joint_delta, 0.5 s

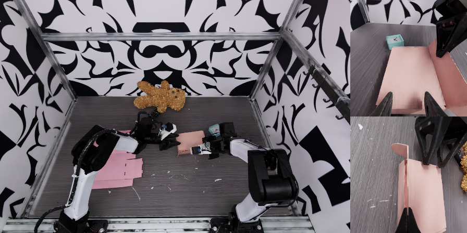R joints 3 93 45 -15 -38 -96, 332 -181 73, 32 63 -70, 85 14 51, 1. L joints -32 129 69 35 47 20, 387 -78 66, 14 -94 -32, -99 -14 -1, 45. Camera -120 -52 878, 63 -2 -78, -1 -100 1

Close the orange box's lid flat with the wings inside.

R500500500500500500499 L499528509495498502499
